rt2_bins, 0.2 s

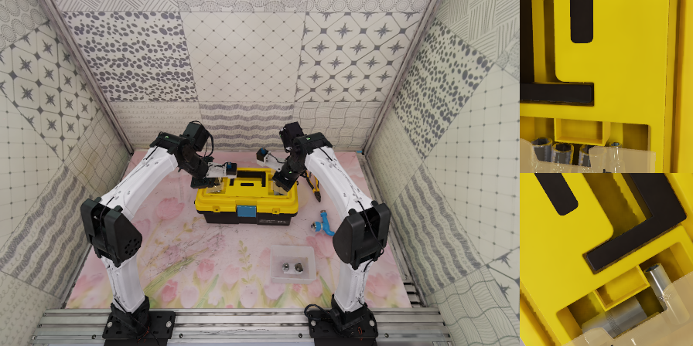R 373 -121 216, 21 30 -93, 85 -53 2, 0. L 380 93 210, 19 -37 -91, -97 4 -22, 0. Camera -140 -52 873, 65 -1 -76, 0 -100 0

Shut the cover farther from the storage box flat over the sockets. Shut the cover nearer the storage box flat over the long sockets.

0 128 129 123 128 129 128 255 128 128 124 129 129 129 255
